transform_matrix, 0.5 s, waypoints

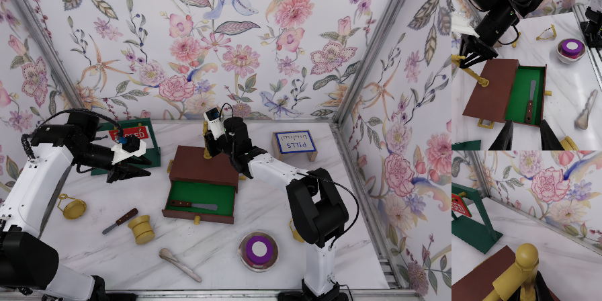R 488 5 199, 73 58 -35, 62 -78 0, 15. L 285 160 280, 13 -81 -57, -99 -6 -14, 29. Camera -144 -53 865, 64 0 -77, -1 -100 0
right matrix: 0.273 0.621 0.734 0.488 0.211 -0.783 0.584 0.005 0.938 -0.005 -0.345 0.199; gripper: 0.015
left matrix: -0.082 -0.988 0.131 0.285 -0.583 -0.059 -0.810 0.160 0.808 -0.143 -0.571 0.280; gripper: 0.029

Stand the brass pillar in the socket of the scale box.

right matrix: 0.282 0.617 0.735 0.489 0.213 -0.787 0.578 0.005 0.935 -0.006 -0.353 0.192; gripper: 0.000
left gripper: 0.030
